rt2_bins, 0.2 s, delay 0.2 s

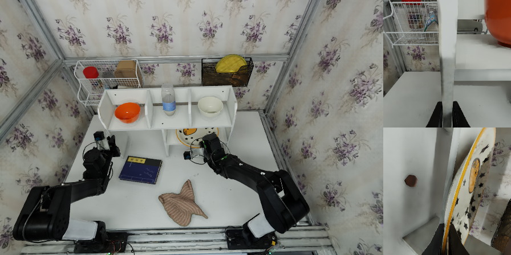R 385 -130 139, 81 20 -55, 53 16 84, 4. L 400 308 190, 100 3 -5, 3 -100 0, 10. Camera -144 -63 876, 66 -1 -75, -2 -100 -1

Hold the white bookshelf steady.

0 128 128 129 128 127 127 175 128 128 128 128 128 128 255
